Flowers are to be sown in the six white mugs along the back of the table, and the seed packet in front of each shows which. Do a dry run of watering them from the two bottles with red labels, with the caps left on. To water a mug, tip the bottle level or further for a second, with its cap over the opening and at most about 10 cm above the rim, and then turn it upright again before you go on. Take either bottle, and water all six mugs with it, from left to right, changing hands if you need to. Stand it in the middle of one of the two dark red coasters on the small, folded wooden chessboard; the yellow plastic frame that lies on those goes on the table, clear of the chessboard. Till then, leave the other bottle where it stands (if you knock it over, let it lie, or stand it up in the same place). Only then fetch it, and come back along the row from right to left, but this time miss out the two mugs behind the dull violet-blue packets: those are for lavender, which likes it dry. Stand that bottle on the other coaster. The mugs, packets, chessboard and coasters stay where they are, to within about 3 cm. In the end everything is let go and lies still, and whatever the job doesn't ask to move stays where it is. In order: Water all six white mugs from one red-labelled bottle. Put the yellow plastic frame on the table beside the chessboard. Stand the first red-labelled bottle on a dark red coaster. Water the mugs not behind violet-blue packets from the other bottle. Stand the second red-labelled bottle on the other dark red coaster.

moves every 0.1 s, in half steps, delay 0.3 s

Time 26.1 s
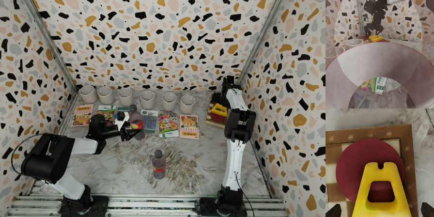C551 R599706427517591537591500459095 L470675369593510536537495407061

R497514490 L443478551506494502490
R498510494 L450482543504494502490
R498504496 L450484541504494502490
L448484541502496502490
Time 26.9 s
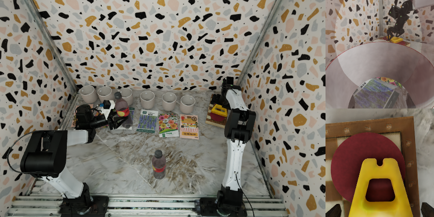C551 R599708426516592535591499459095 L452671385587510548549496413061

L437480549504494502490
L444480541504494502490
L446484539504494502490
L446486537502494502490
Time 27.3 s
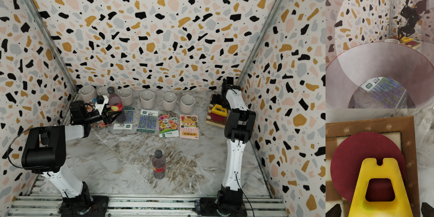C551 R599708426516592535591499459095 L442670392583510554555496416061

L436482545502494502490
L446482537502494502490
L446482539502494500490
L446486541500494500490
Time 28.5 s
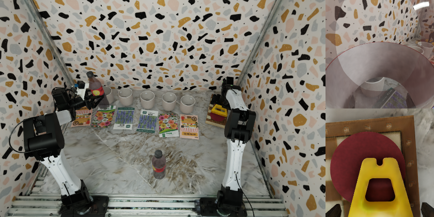C551 R599708426516592535591499459095 L416668414573511567568490427061

L472486542481492483490
L476490533483492485490
L478490529483492485490
L478488531487492487490
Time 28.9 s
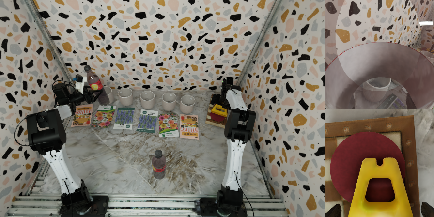C551 R599708426516592535591499459095 L412667423572511569569473432061

L478488529489494489490
L479488525491494490490
L479486523492494492490
L481486521492494492490
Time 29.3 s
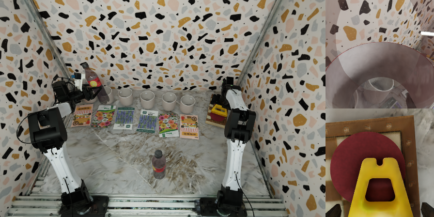C551 R599708426516592535591499459095 L410668427571511570568463437060

L481484521494496492490
L483486519496496494490
L487488513466492464490
L488488509438488435490
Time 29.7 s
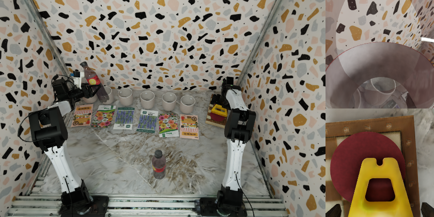C551 R599708426516592535591499459095 L409668430570512571568458440060

L490486507415486410490
L490486507404484399490
L490486507400482393490
L492486504396482391490
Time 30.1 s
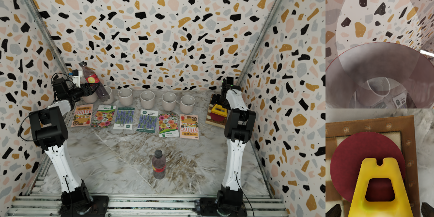C551 R599708426516592535591499459095 L408668431569512571557431456060

L492484504396482389490
L492486504394482387490
L492484504426486418490
L492484504455492450490
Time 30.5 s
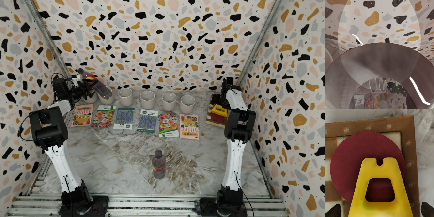C551 R599708426516592535591499459095 L408669431569512571513401504060

L492484504479494477490
L492484504491496488490
L492484504
L492482504
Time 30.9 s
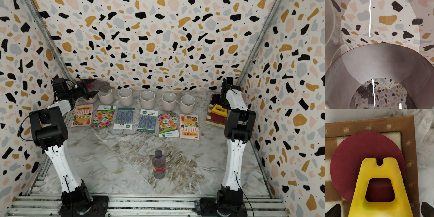C551 R599708426516592535591499459095 L409669430569512571480408535061

L492482504
L494486504
L496492502
hold
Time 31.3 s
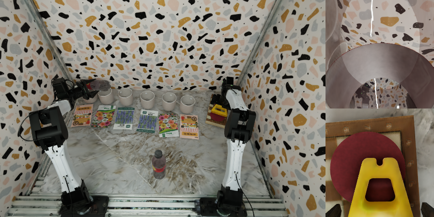C551 R599708426516592535591499459095 L408668431569512572477410537061

hold
hold
R500500500500500500466
R500500500500500500466
R500500500500500500482
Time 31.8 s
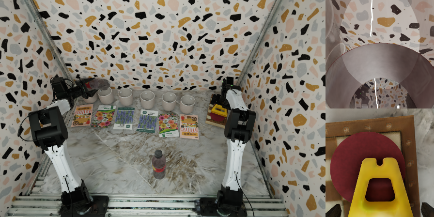C551 R599708426516592535591499459095 L408667431568511572477410536061

R500500500500500500487
R500500500500500500487
R500500500500500500487
R500478502504500500490 L500498500532506534490
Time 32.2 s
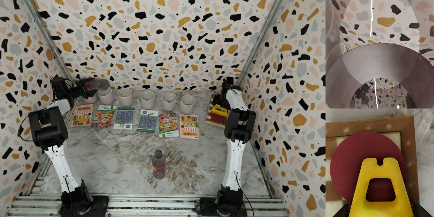C551 R599708426516592535591499459075 L408667431568511572477410536061

R502456506508500500490 L500498500562510565490
R500426500512498499490 L500498500581512584490
R496398496518496497490 L500500500585514590490
R494388496520496497490 L500502498574512578490
R487404475516492499490 L500500498570512574490
R478432455508488500490 L500502498568510570490
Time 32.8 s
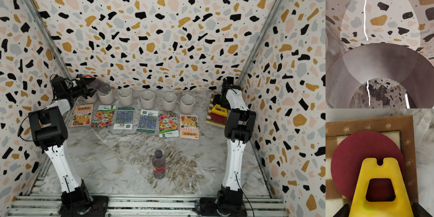C551 R599705425517592535591499459075 L407667431569511572509401507061

R468460432500482502490 L500502498568512572490
R474468457502484502490 L500502498553508555490
R474468461506482502490 L500502498553508557490
R472470457508482502490 L502502498557510559490
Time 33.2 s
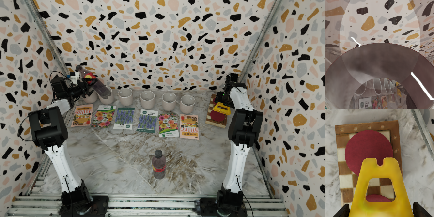C551 R597695415517592536592499461075 L407666432569511572542413474061

R465476436506480502490 L500502498564510567490
R470470460508482502490 L500502498551508553490
R468468466512482501490 L507504488540510542490
R466472464512480501490 L513506477532510532490
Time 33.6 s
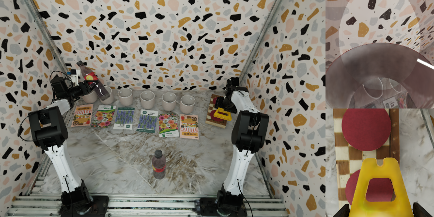C551 R594695403514593533594498466075 L407666432569511572561438451061

R459484440506478502490 L518508467528512529490
R466480460508480502490 L520506467519512521490
R468478464510480501490 L524492463521514519490
R468484458510480501490 L526478459527516521490
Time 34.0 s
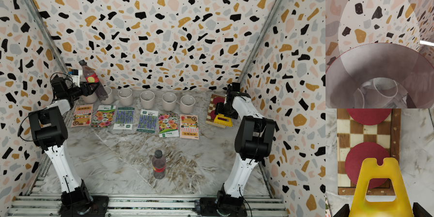C551 R591693393512594533596498472075 L407669431569512572569459440061

R463492438508478502490 L529478450529518522490
R468488458508480502490 L528474456525516519490
R468494464510480501490 L528472456527516519490
R468504462510478501490 L530474454529518520490
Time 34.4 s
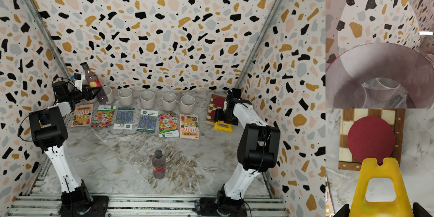C551 R587693382510594533597498478075 L409672428571514569570470435061

R465518442506476502490 L533478448529520522490
R470508462508480502490 L528478456525516517490
R473518475510480501490 L544482464519520511490
R475534481512480503490 L558488469512524505490
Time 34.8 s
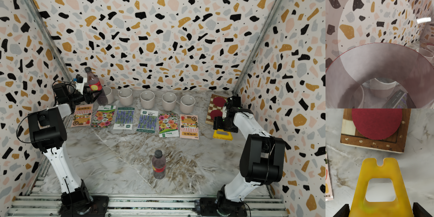C551 R584696370507594533599498484075 L411672423573513567568485429061

R472556471510480503490 L571494472508530504490
R477538485510482503490 L567496474504526500490
R482536507514486501490 L581504484492530492490
R485540523516486501490 L588512495481530485490
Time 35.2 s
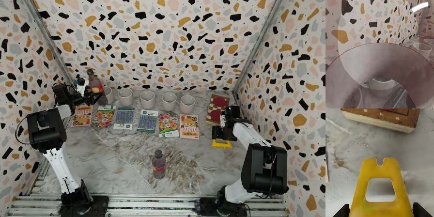C551 R581703362505594533600498491075 L414671421576512563564494424061

R487540523514488501490 L578514498477528483490
R487540521510490503490 L560522495438516459490
R489536525510492503490 L533522486399504439490
R489524525510492503490 L517516487368494423490
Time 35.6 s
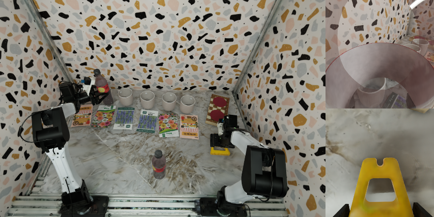C551 R580711359504594535600498494075 L425670422583511554555494417061

R489514521508492504490 L513510487353492416490
R489502519506492504521 L513512487345490412490
R489500517506492504521 L513510487343490410490
R489502513504492504516 L513508489341488408490
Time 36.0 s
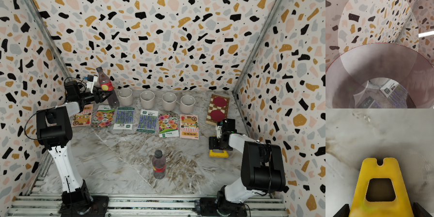C551 R580716360504593536600498494075 L428672422585511551547442434061

R489504511502492504500 L511508489341488408490
R490504509502494504500 L511506489382494432490
R492504504 L513506489424498456490
R492470506 L511506489459502474490
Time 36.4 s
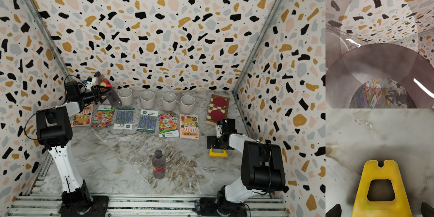C551 R580715361503592539600498496094 L428673421585511551516401496060

R492440506502496500500 L512504491475504485490
R494434506 L512506491483506489490
R477426521514484499500 L512506491490506493490
R459434528520474501500 L512506491492506494490
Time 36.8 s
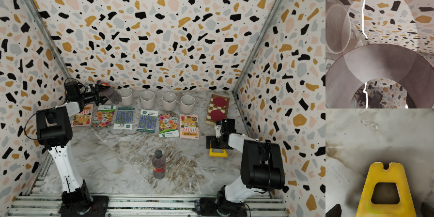C551 R578715361501593538600500498094 L428673421585511551499403524060

R461456520514476501500 L510506493496504496490
R458448530518472503500 L508506496
R454438543526470505500 L508506496
R462440538524474503500 L506506498
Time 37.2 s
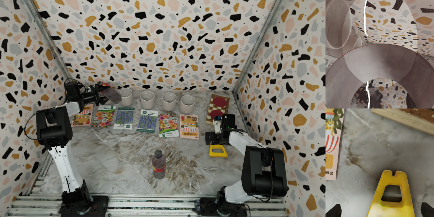C551 R573706365496590544600500508094 L429673420586511550496404528061

R454432544528472504500 L504506498
R449426549532468506500 L502506498
R458434542528474506500 L500506498
R452428545530470508500 L500504498
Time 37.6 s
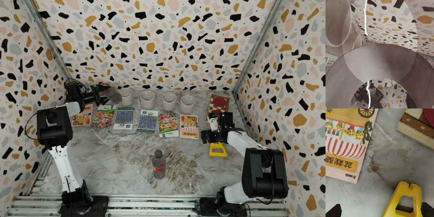C551 R567702368488586549598501522094 L430673420587510549496404529061

R446422547533468510500
R454430543529472510500
R448426543531470512500 L498500500541506524490
R442426543529466514500 L498500500581510546490
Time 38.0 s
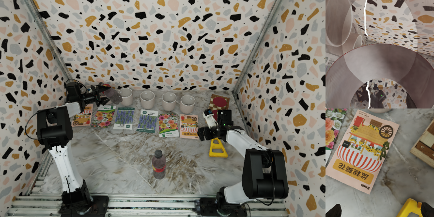C551 R560696373477580555593502536094 L430674419587510549496404529061

R452438537525472513500 L498500500576510544490
R446434539527470515500 L498500502593512553490
R440436537525466517500 L498498502609512560490
R450446531521472513500 L498496502589510549490
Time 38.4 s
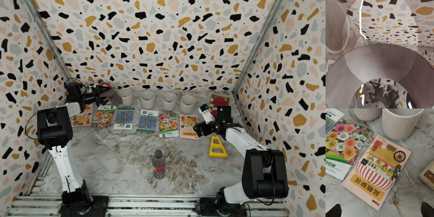C551 R553688379464571560586502550094 L430674420587511548510401504061

R444438533523468517500 L498494502601512557490
R440434531525466519500 L498496502616514564490
R430426536527460525500 L498496502636516575490
R424420536529456526500 L498496502644516580490
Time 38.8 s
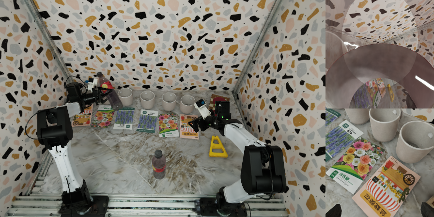C551 R545683383451564560579503562094 L430674420587511548532413462061

R430422532527458527500 L525494489616518564490
R433426526523460525500 L553492473587518545490
R443434519521466523500 L570490464558516531490
R445436517517466523500 L582478470539514520490
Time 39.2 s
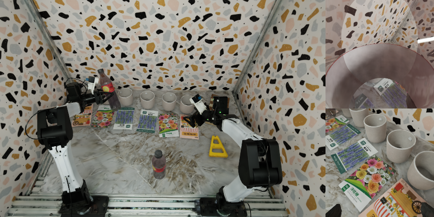C551 R536675388434551555565504576094 L430674420587511548549466419061

R447438515517466523500 L581456486533510514490
R449440515515468521500 L572444498528506508490
R451442513515468521500 L570448500514504503490
R454446508513470521500 L564456503502500498490
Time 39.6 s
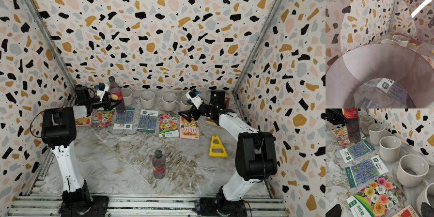C551 R528669391422541547553504585094 L442680415591513540542483411061

R460450508511474519500 L556460505492498494490
R468456506509478518500 L546462508490496495490
R478462505505484514500 L526464509492494494490
R478464505505484512500 L509466512479492491490
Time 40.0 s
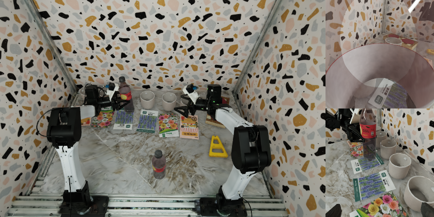C551 R520662394411529536538502592094 L456677414593512535536487408061

R478466505503484512500 L497466512469490486490
R478468505503484512500 L493468512463488484490
R480472505501486512500 L493468512465488486490
R482472505501488510500 L493468512467490486490
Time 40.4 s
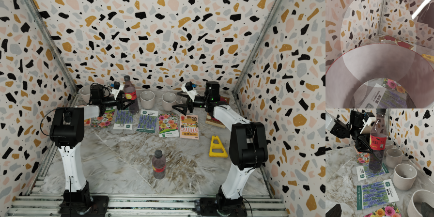C551 R517659395407523530531501595094 L461677413594512533535475410061

R482472505501488510500 L493470510469490486490
R484472505501488510500 L493468510469490486490
R486474505500490508500 L493470510473490487490
R490480505498494506500 L493472510439486475490
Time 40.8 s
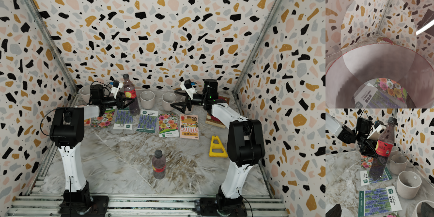C551 R514656395405519524525501597094 L461677413593512534535456417061

R494484502 L493472510402482463490
R496488502 L493472510373480451490
R498488502 L493472510357478446490
R498490502 L493472510349478442490
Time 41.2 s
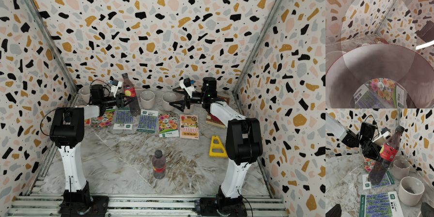C551 R513655395404516521521500598094 L461677413593511534532432434060

R498490504 L493472510347478442490
R498490504 L493472510388482458490
R498494502 L493472510430486474490
L493472510467490486490
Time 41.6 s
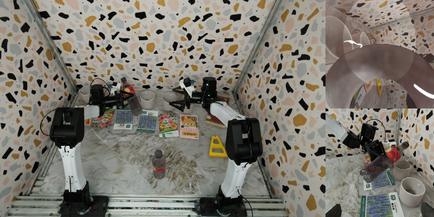C551 R513654395403516520521501598094 L461677413593511534512401499060

L493470510486492493490
L493470510496494496490
L493470510500494500490
L493472510504494500490
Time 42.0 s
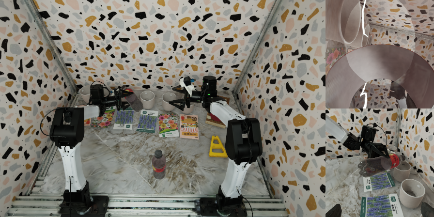C551 R512653396403515520521502598094 L461677413593511534501404529060

L492472508506496502490
L494474504506498502490
L496476502506498502490
L498482500
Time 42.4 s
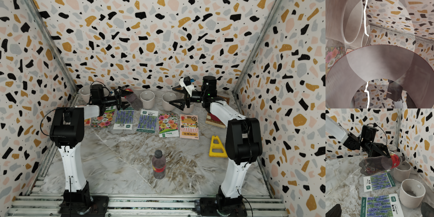C551 R512653396403515520521502598094 L461677413593512536500405532061

L500494500
L500504500
L500508500
L500508500
